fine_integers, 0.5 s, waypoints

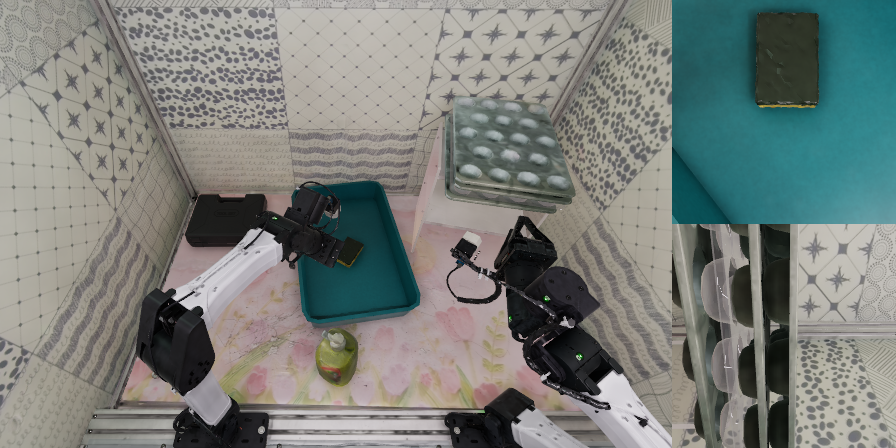R 266 -286 404, 97 -24 4, -3 1 100, 37. L 371 85 204, 48 -29 -83, -52 -85 0, 81. Camera -119 55 884, 64 0 -77, 0 -100 0
26624,-28618,40392,12842,10049,10382,3665,37094,8456,20370,27591,-7753,8421,8066

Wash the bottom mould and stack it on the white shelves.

done
